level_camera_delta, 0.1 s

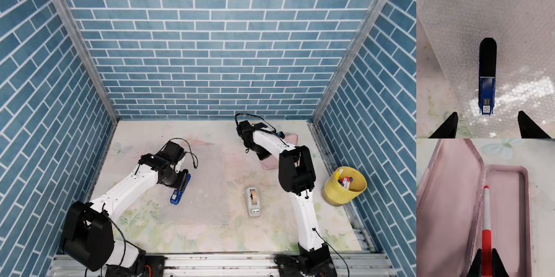R 298 826 602, 65 72 24, 30 5 -95, 11. L -129 768 413, 10 95 30, 95 0 -30, 70. Camera 887, 0 77 64, 100 0 0

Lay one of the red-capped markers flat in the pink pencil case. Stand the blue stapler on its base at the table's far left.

R503526492495500495495 L501499499501500501501
